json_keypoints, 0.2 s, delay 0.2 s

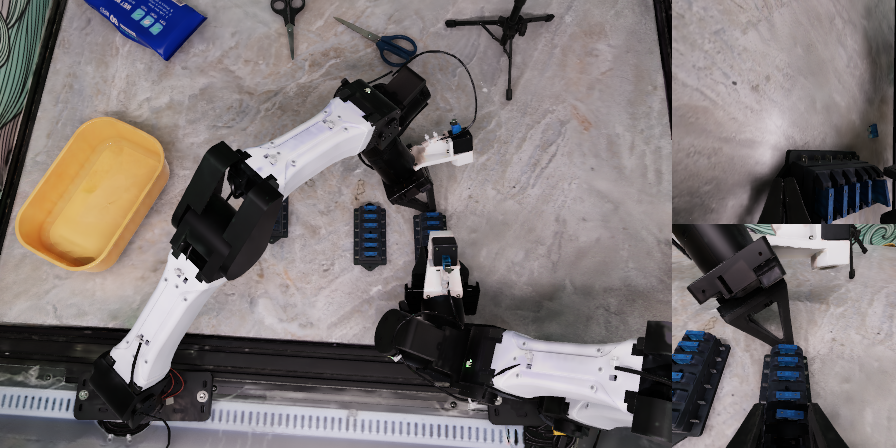R 206 -128 51, 91 0 -42, 2 -100 6, 30. L 295 -127 19, -40 -57 -72, -83 -12 55, 0. Camera -2 -5 845, 31 3 -95, 1 -100 -3
{"right": {"points": [97.3, -128.1, 102.0, 205.5, -103.5, 50.0, 206.7, -153.1, 52.7]}, "left": {"points": [342.6, -58.5, 105.3, 286.7, -127.8, 24.2, 303.2, -125.3, 13.2]}}

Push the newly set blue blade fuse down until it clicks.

{"right": {"points": [96.3, -130.8, 117.3, 205.4, -105.4, 67.9, 206.4, -154.4, 69.3]}, "left": {"points": [341.2, -52.8, 85.9, 285.7, -115.8, -0.4, 302.2, -112.4, -11.1]}}
